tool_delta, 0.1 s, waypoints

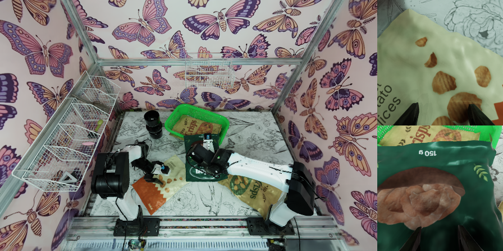R 88 716 405, 1 72 69, 100 -4 2, 42. L -140 849 337, 61 77 -19, -30 0 -95, 54. Camera 883, 0 77 64, 100 0 0

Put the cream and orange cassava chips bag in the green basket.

R577478558536505466498 L487501509499498499499
